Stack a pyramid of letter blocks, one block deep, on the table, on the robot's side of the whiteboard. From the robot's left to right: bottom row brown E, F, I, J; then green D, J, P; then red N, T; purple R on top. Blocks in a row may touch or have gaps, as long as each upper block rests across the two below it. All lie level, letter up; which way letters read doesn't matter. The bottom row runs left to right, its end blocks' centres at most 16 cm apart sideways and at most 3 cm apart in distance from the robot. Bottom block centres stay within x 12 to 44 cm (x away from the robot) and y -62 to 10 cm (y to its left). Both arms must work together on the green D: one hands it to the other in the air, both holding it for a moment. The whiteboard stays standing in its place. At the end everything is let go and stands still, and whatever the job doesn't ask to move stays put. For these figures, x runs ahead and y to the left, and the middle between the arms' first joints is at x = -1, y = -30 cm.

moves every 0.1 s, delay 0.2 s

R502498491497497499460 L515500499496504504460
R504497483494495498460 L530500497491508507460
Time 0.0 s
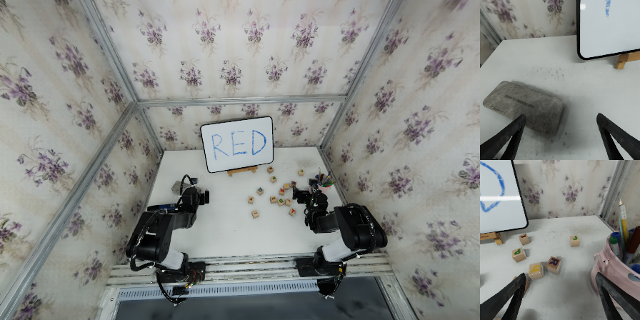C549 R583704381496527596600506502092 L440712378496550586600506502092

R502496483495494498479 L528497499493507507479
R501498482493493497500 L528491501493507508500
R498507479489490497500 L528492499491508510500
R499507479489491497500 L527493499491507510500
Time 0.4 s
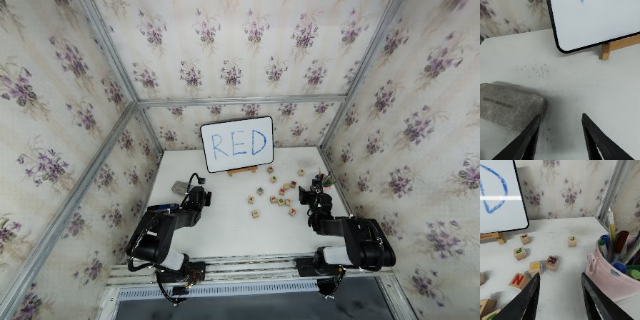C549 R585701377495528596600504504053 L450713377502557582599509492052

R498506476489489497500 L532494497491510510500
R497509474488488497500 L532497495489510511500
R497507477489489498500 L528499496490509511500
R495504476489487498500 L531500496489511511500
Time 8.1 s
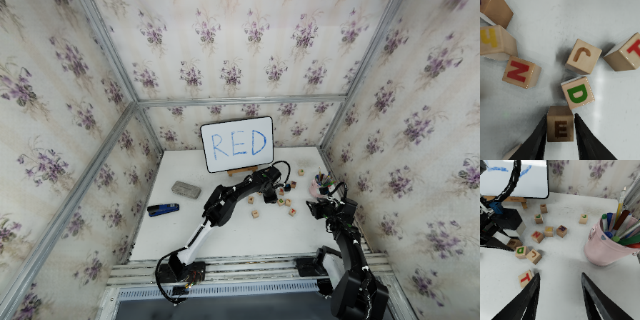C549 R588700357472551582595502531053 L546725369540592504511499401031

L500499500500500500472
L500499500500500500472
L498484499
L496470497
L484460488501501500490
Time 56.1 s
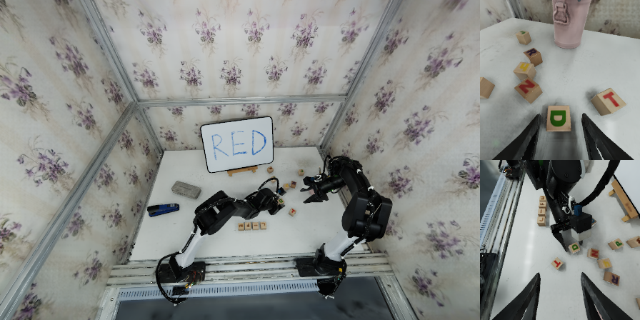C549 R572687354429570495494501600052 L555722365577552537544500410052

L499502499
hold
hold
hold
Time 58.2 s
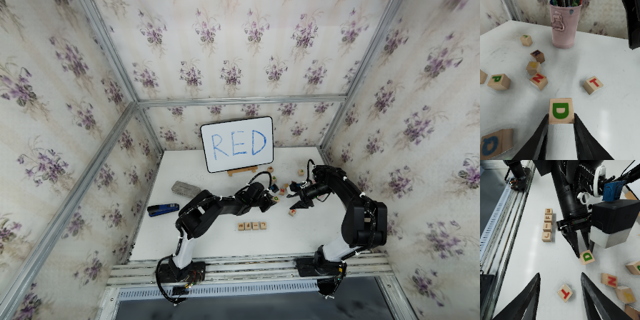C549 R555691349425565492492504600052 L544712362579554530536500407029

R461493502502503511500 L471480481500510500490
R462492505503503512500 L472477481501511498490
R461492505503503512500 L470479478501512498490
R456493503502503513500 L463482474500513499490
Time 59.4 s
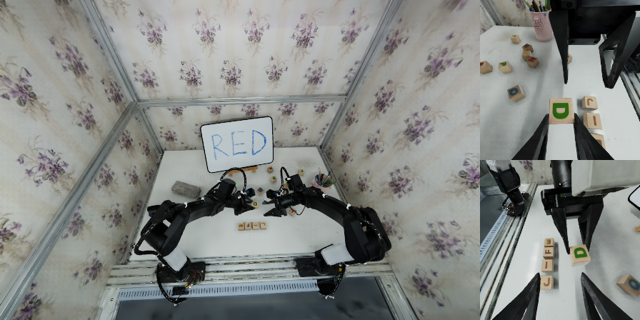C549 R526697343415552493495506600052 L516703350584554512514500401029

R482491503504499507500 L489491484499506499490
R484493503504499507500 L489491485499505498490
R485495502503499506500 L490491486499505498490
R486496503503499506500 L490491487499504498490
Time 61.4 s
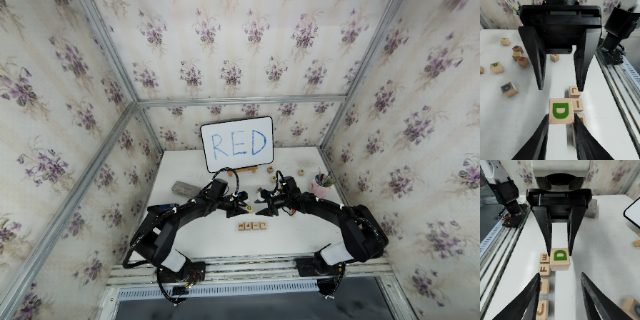C549 R516696344410544496496502600052 L508700343585552502504498400029

R491503499
R493503501
R494505502
R494507503
R494508503
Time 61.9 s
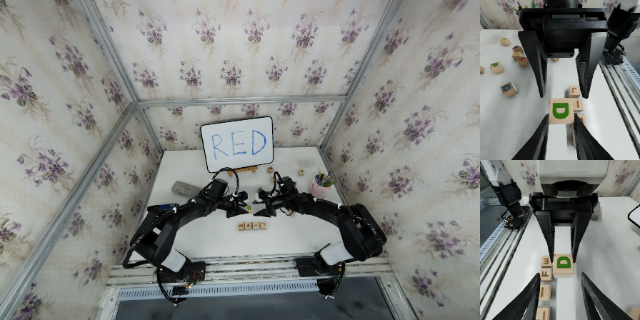C549 R513696343410542494494502600052 L508700343585552502504498400029

R497508504501503499500
R500506504501504498500
R502506504501504498500
R502506503500503498500
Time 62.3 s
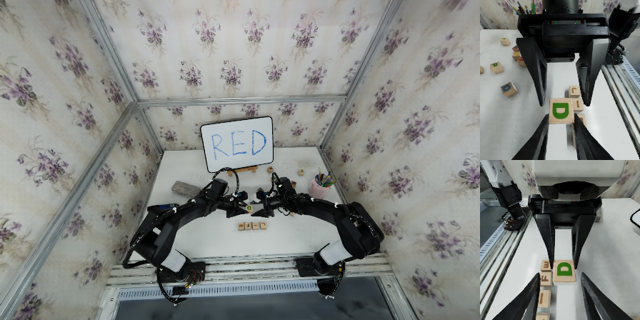C549 R511696343409541493493502600052 L508700343585552502504498400029

R502506503501503498500
R502507503500503497500
R502506502500502497500
R502504502
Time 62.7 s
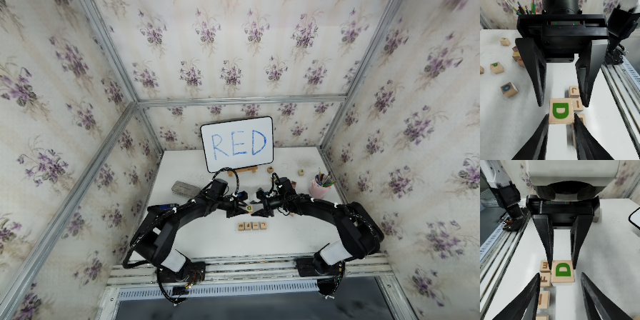C549 R511697343409541494495502600052 L508700343585552502504498400029

R501503500
R501502499
R501502499
hold
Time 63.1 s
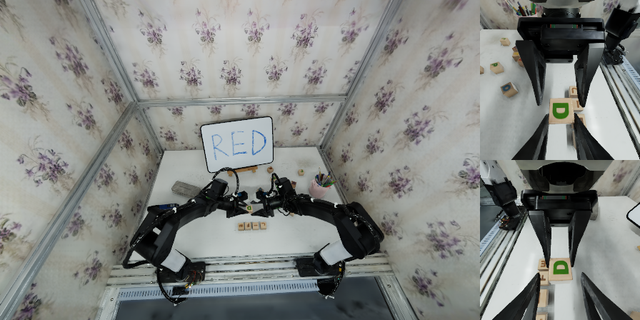C549 R511698344410543496496502600052 L508700343585552502504498400029

hold
hold
hold
hold
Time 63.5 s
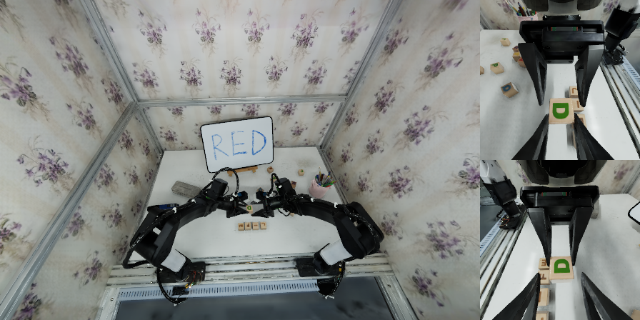C549 R511698344410544496497503600052 L508700343585552502504499400029

hold
R499499500501500501460
R499499501501500501460
R499499501500500501467
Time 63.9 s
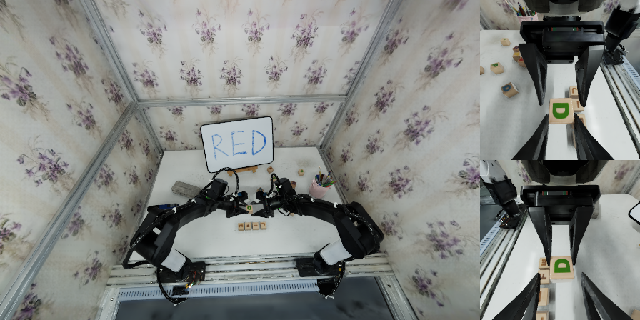C549 R511698344410544496496502600042 L508700343585552502504499400029

R499499500500500501472
R499499500500500501472
R500499500500500501472
hold
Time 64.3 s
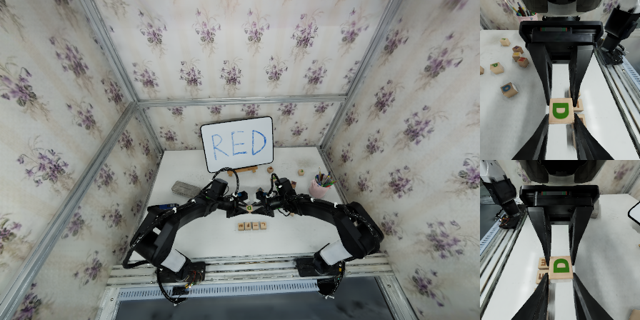C549 R511698344410544496496502600029 L508700343585552502504498400029

hold
hold
hold
hold
hold
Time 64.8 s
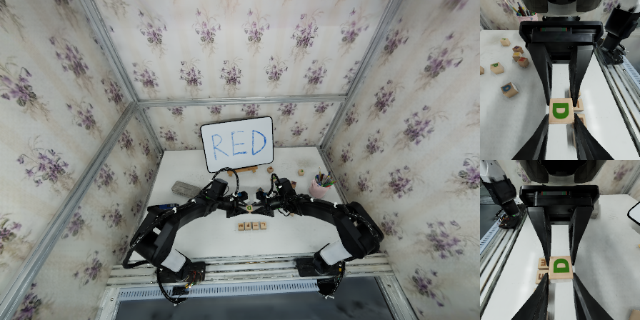C549 R511698344410544496497502600029 L508700343585552502503499400029

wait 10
L500500500500500500524
L500500500500499500524
L500500500500500500520
L499503498
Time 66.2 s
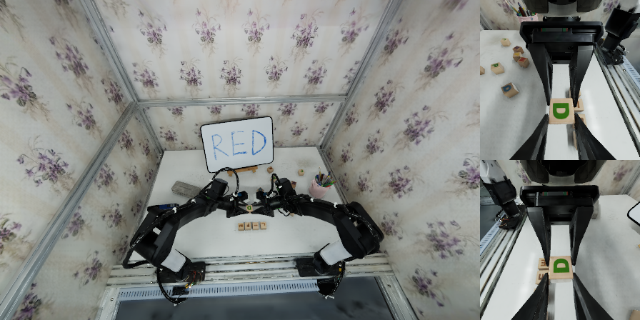C549 R511698344410543496496502600029 L508699344585552503504499400041

L498504497
L498503497
L485496499
L472490500
L474488499
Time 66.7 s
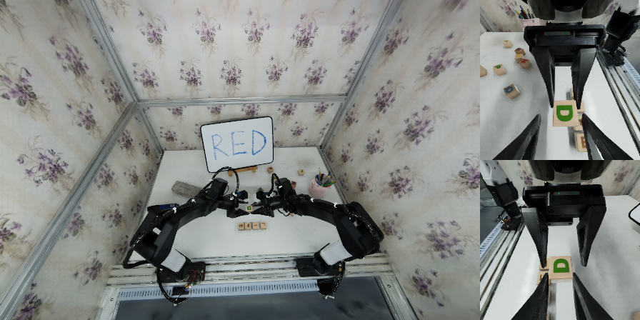C549 R511698343410542495496503600029 L508699344586552503504499400051

R497505496 L476488506500502498500
R493510491 L477493512500504498500
R490514486 L472498521499504498500
R492510491 L479502513498504499500
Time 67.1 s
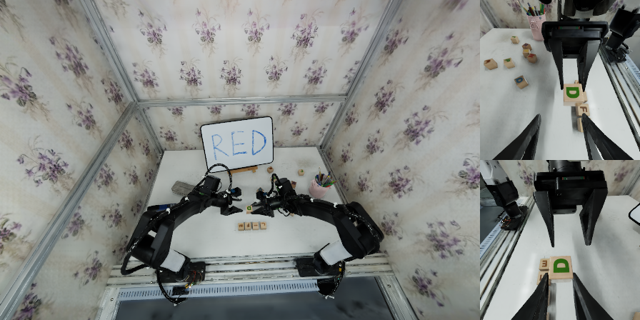C549 R511699343410542495496503600029 L500697348585553507508500400051

R491510493 L485506510497506499500
R490510494502502500490 L488507508497506498500
R489514491 L489506513498505497500
R490513493 L488505512498504497500
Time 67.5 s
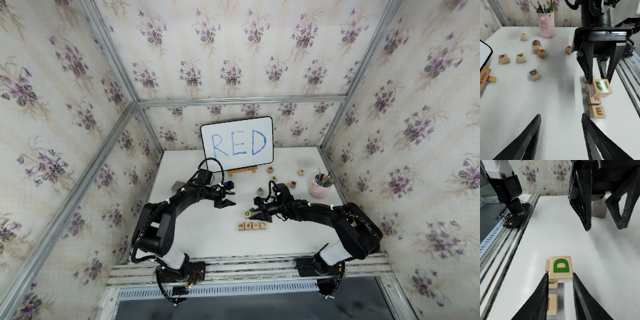C549 R508702338410543494494503600029 L492697356584554507508501400051

R493510497501503500490 L493502505498504497500
R494508499501503501490 L495501503498504497500
R495508501501503501490 L496502501497503497500
R496508501 L496502502497503497500
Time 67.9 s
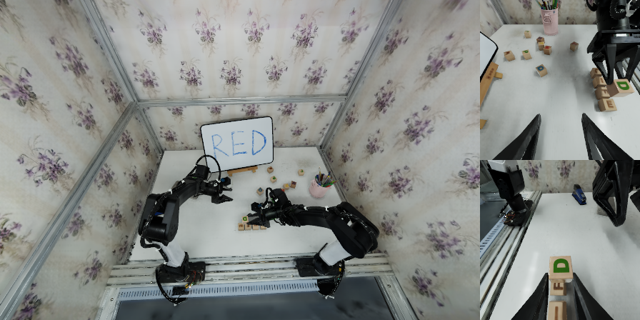C549 R506706334410543493493503600029 L489699363584554506507501400051

R496508500 L497502501497502497500
R496507500 L497501501497502497500
R496508499 L497501501497502497500
R497508500 L497501502497502497500
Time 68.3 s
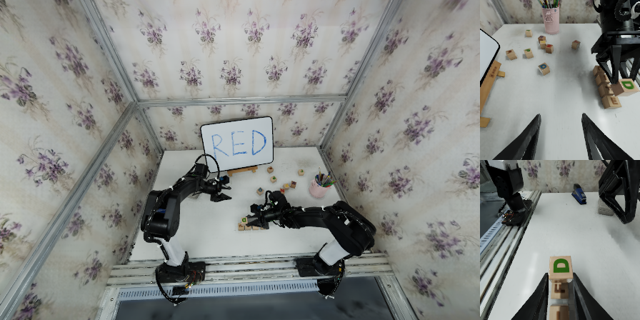C549 R505708333410543494494502600029 L487700365584554506506501400051

R498506501 L498501499497502497500
R498504502 L500500496496502497500
R499502502 L501499494496502497500
R499503501 L501498494497502497500
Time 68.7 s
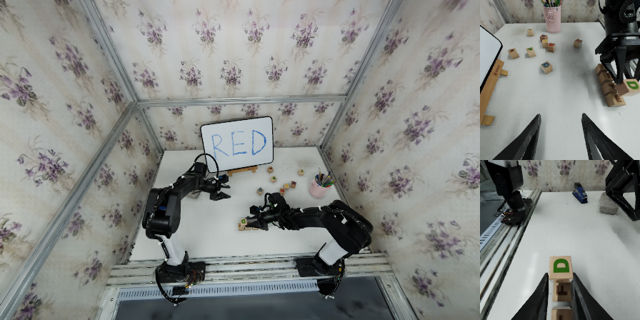C549 R504709332410543494494502600029 L486701367584554506506502400051

R499503501 L501499494497502497500
R499503501 L501499494496502497500
R500503501 L501499495497501498500
R500503501 L500499497
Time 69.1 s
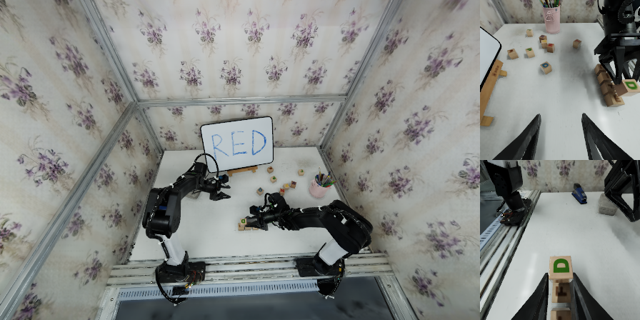C549 R504709332410542495495502600029 L486701367585553505505501400051

L500499498
hold
hold
hold
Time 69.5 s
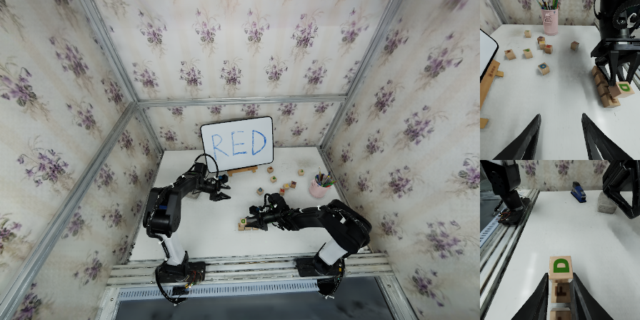C549 R504710332410543496496502600029 L486701366585552503504499400051

R503502499
R505504499
R505506499
R502507500
R501507500
R500506501
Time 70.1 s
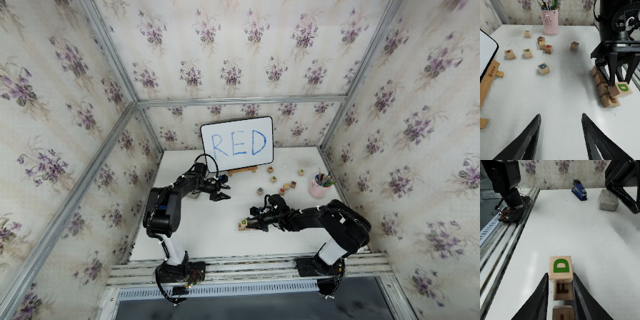C549 R505712332410544495496503600029 L486701366586552503504499400051

R500504501
R500502501
hold
hold
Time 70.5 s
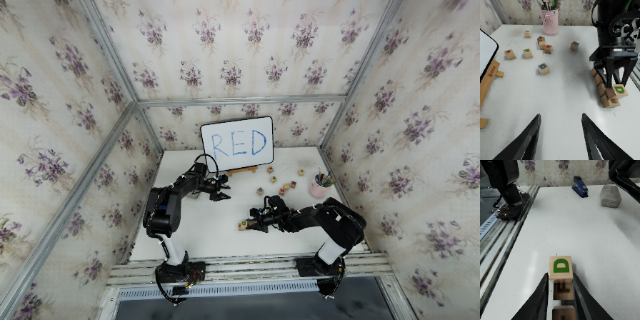C549 R505715331410544495496503600029 L486701366586552503504499400051

hold
hold
hold
hold
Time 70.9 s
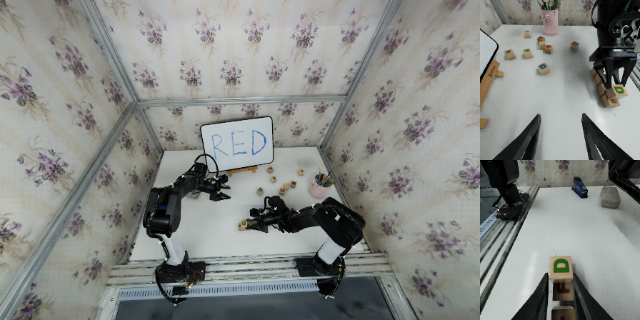C549 R505715332410543495496502600029 L486701366586552503504498400051

hold
hold
hold
hold
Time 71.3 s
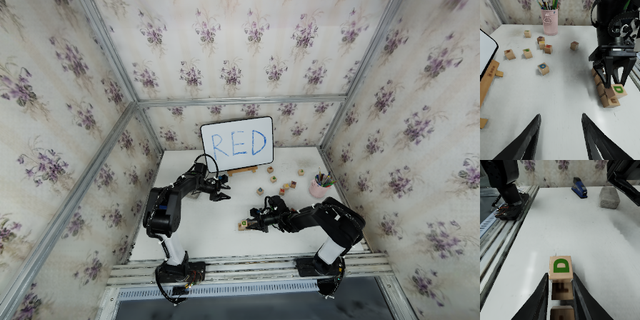C549 R505715332410543496496502600029 L486701366586552503504498400051

hold
hold
hold
hold
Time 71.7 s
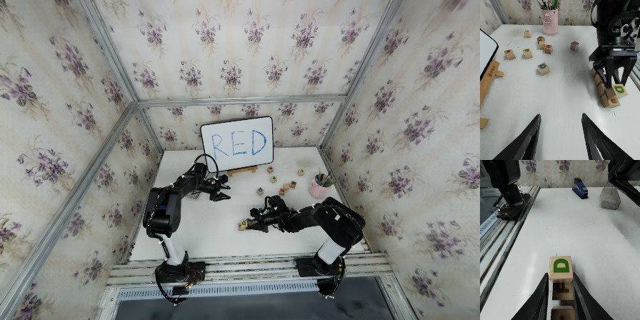C549 R505715332410543495495502600029 L486701366586552503504499400051

hold
hold
R500500500500500499524
R500500500500500499524
R500501500500500499521
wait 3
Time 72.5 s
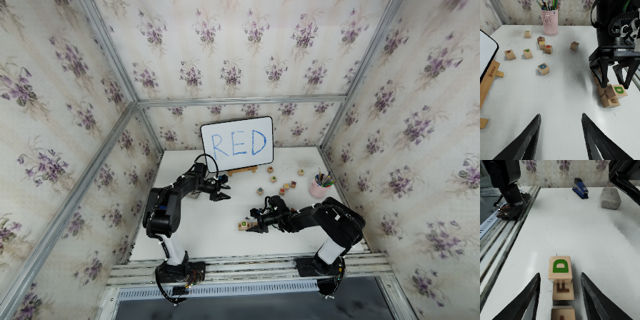C549 R505715331410543495495502600052 L486701366586552503504499400051

R505484501
R510468502
R519459513497503497500
R525460521493505493500
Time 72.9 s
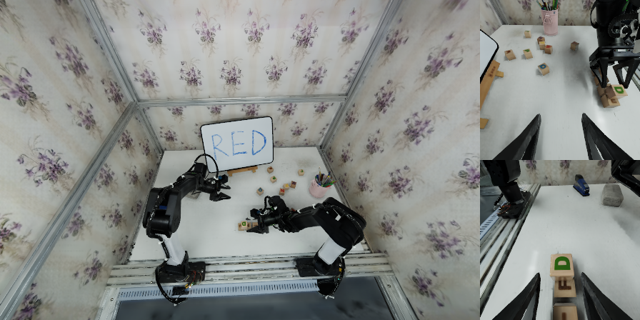C549 R506714331411545494495503600052 L486701366586552503504499400051

R530480526487507488500
R532498523483507485500
R530507517482506486500
R529510517482506486500
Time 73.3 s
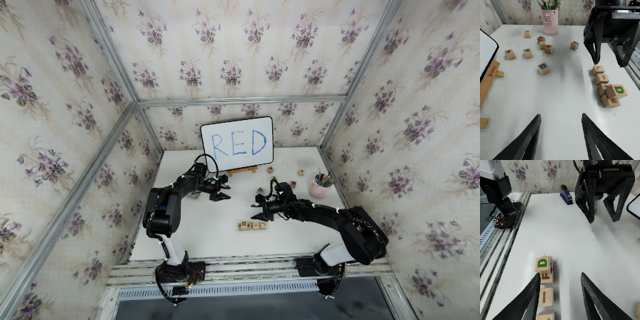C549 R513700343412548502504504600052 L486701366585552503504499400051

R528510520483507487500
R527508521485507488500
R527507524487509487500
R528508526487510486500
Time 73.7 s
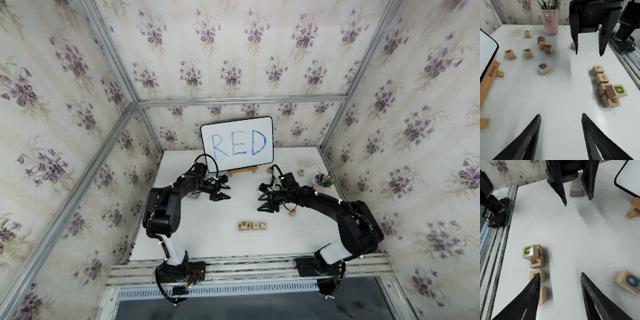C549 R521701352419558502514517597052 L486701366585552503504499400051

R527508526488510487500
R529509528488511487500
R530509528488512486500
R528508527489512487500
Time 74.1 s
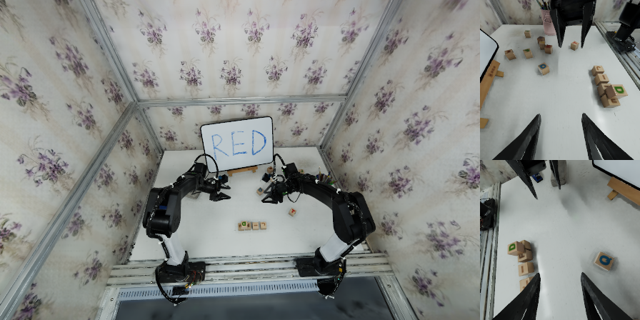C549 R528701363426567504527525593052 L486701366585552503504499400051

R529507528489513487500
R530508528488514487500
R529508528489515487500
R530508528489516487500
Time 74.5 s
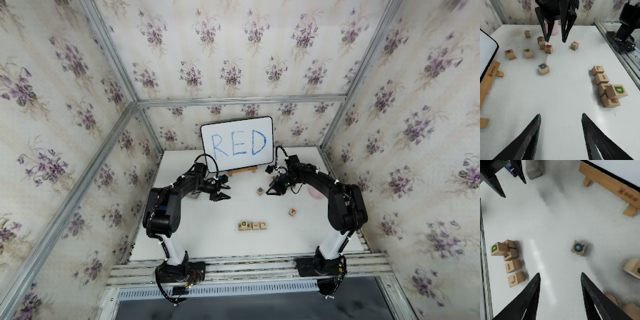C549 R536702375434575507540528587052 L486701366585552503504499400051

R530508528489516487500
R529508527489516488500
R531508528490517488500
R532508527490518488500
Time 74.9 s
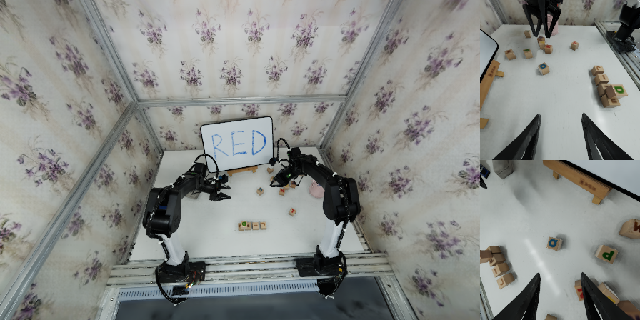C549 R543703386443582511555528579052 L486701366585552503504499400051

R531508526490517488500
R533508526491518488500
R536508524491518488500
R535508521492518489500
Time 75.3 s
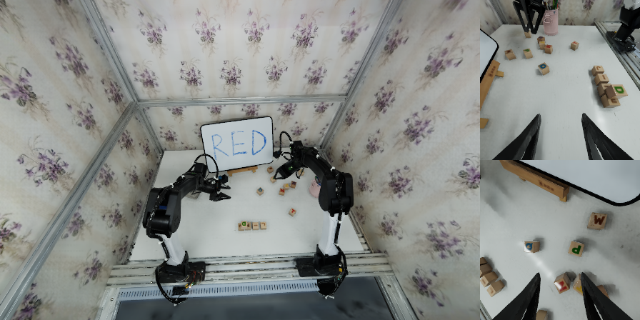C549 R552703398454587514569526567052 L486701366585552503504499400051

R539508520493519489500
R541508519493519489500
R540508518493518489500
R542508516494519489500
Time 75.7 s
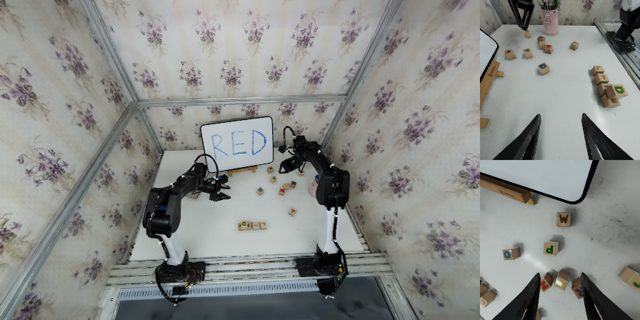C549 R561704407465592518582521554052 L486701366585552503504499400051

R544508511494519489500
R543508508495519490500
R542509508496518491500
R539510507496517491500
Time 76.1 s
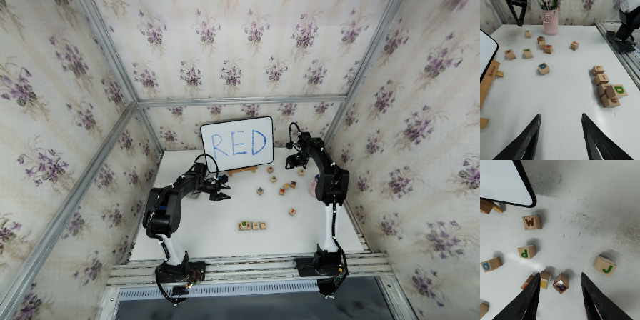C549 R573705414476595521591514539052 L486701366585552503504499400051

R534511507497515492500
R528510505497513493500
R521508503498510494500
R517509503498508495500
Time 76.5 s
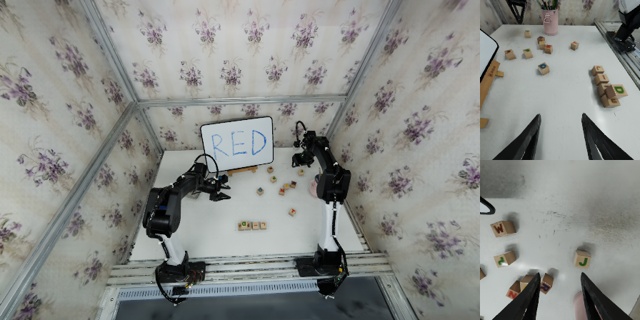C549 R584706418486596523597508525052 L486701366585552503504499400051

R514510503499508495500
R513511503499507496500
R513512504500507496500
R513514503499507496500
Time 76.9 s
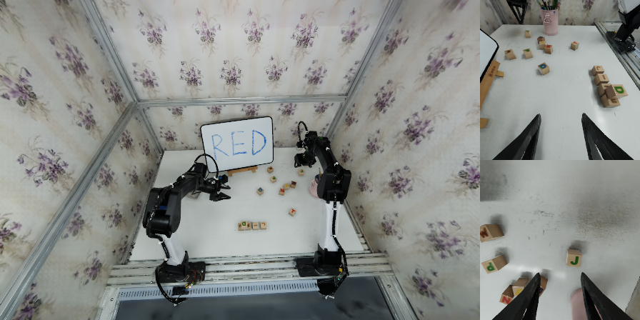C549 R588707419490597523598505519052 L486701366585552503504499400051

R513516502499507496500
R512515502499506496500
R509514501498505497500
R507510501499504497500
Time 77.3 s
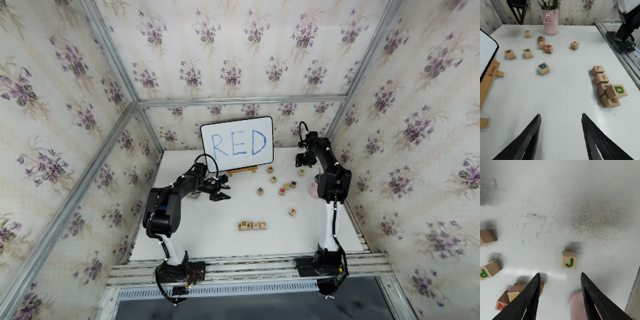C549 R590709420493597525599503515052 L486701366585552503504499400051

R506509501499504498500
R506508501499503498500
R505508500498503498500
R505508499498503498500
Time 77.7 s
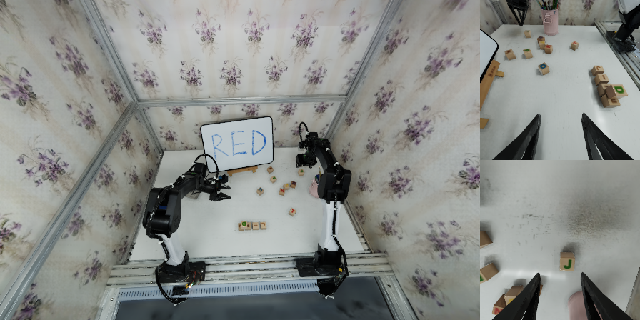C549 R591710420494597525599503513052 L486701366585552503504499400051

R504507499498502498500
R503504500
R502501500
hold
